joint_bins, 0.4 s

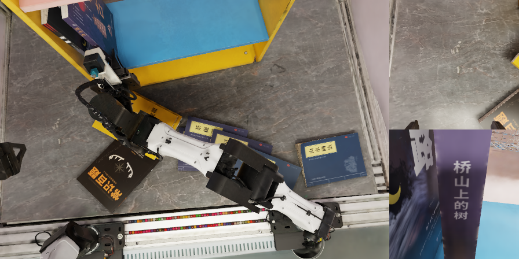R joints 58 142 107 30 51 -4, 453 171 186, 99 11 -5, 12 -98 14, 12. L joints 33 65 63 -64 13 25, 234 408 204, 45 3 -89, 8 -100 0, 61. Camera 142 -7 756, 18 -1 -98, -9 -100 0

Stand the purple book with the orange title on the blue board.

129 136 135 128 130 120 0 128 128 128 128 128 128 169
